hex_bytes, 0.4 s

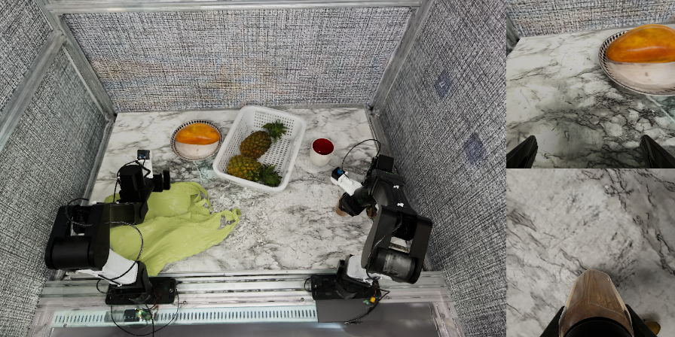R 303 892 445, -20 94 27, 76 -2 65, 50. L -359 865 562, -2 47 88, 100 6 -1, 93. Camera 961, -1 84 55, 100 1 0

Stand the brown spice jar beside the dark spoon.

7FF7FF8067FC80780BA2A800800800800800800000
